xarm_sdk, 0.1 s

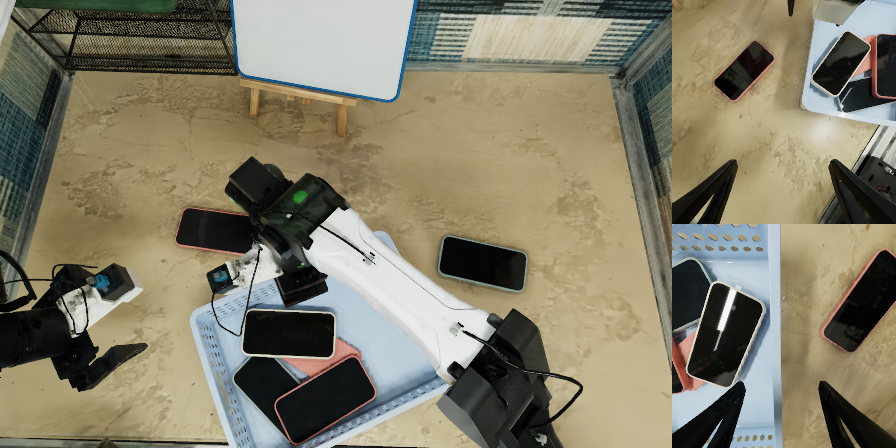R 303 81 89, -5 20 -98, 90 43 4, 80. L 216 297 141, 28 -41 -87, -82 -58 1, 93. Camera 150 -4 756, 32 1 -95, 3 -100 -1
right.set_servo_cartesian([303.2, 80.7, 88.9, 177.7, -11.9, 115.7])
right.set_gripper_position(724)
left.set_servo_cartesian([216.3, 297.2, 140.6, 179.3, -29.5, -54.4])
left.set_gripper_position(843)

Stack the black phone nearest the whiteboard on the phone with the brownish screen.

right.set_servo_cartesian([261.8, 72.4, 118.5, 180.5, -11.9, 106.4])
right.set_gripper_position(786)
left.set_servo_cartesian([216.2, 297.2, 140.4, 179.2, -29.5, -54.4])
left.set_gripper_position(847)
